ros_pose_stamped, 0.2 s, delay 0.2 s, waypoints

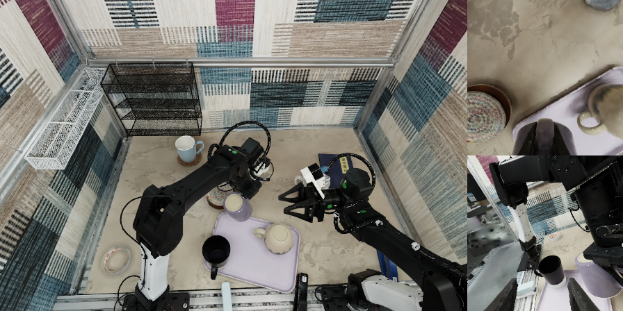R 199 -86 268, -7 100 -1, 93 6 -37, 52. L 315 1 134, 11 -27 -96, -72 -68 11, 14. Camera -120 60 883, 63 -1 -78, -3 -100 -1
right_pose: {position: {x: 0.1993, y: -0.0856, z: 0.2678}, orientation: {x: -0.574, y: -0.418, z: -0.375, w: 0.596}}
right_gripper: {position: 0.0520}
left_pose: {position: {x: 0.3153, y: 0.0006, z: 0.1344}, orientation: {x: 0.911, y: -0.386, z: 0.103, w: 0.106}}
left_gripper: {position: 0.0144}

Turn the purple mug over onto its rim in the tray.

right_pose: {position: {x: 0.1955, y: -0.1061, z: 0.2691}, orientation: {x: -0.536, y: -0.470, z: -0.450, w: 0.539}}
right_gripper: {position: 0.0530}
left_pose: {position: {x: 0.2649, y: -0.0030, z: 0.0930}, orientation: {x: 0.910, y: -0.413, z: -0.027, w: -0.014}}
left_gripper: {position: 0.0000}
